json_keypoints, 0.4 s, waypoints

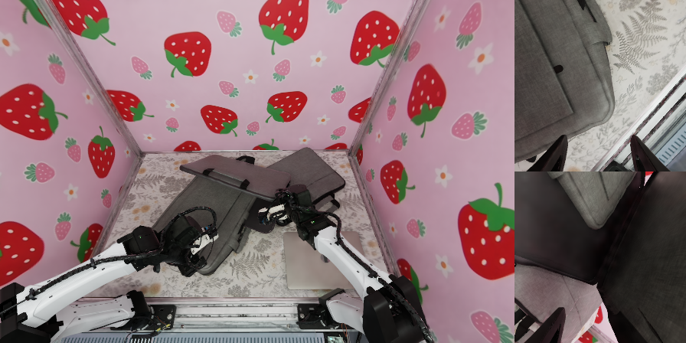R 349 -165 171, 76 28 -58, 52 27 81, 69. L 148 116 149, 20 -26 -94, -79 -61 0, 60. Camera -92 -88 879, 63 1 -78, 0 -100 -2
{"right": {"points": [257.6, -198.8, 241.2, 325.8, -177.1, 135.1, 372.1, -152.9, 207.1]}, "left": {"points": [123.5, 147.5, 261.8, 116.4, 92.0, 148.5, 179.2, 140.8, 148.5]}}

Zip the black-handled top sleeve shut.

{"right": {"points": [233.2, -200.4, 185.8, 302.4, -179.9, 79.9, 349.2, -156.9, 153.1]}, "left": {"points": [123.5, 147.5, 262.0, 116.0, 91.7, 148.6, 179.5, 141.1, 148.7]}}
